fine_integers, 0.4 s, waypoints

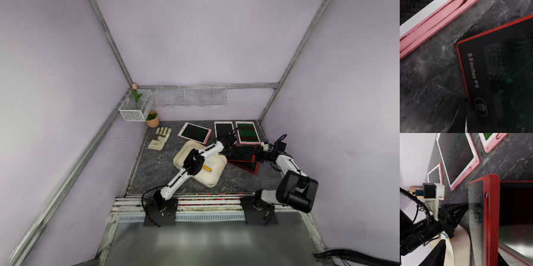R 307 -312 129, 58 56 -60, -31 -52 -79, 45. L 374 -170 14, 25 -31 -92, -63 -77 9, 0. Camera -110 62 879, 63 -1 -78, -1 -100 0
30673,-31164,12940,-21455,7133,-5271,4539,37368,-16990,1447,27269,-9445,5011,0

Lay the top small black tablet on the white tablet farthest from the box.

30967,-31440,13041,-21329,7045,-5445,4492,35761,-17025,-1263,27332,-9785,4062,0
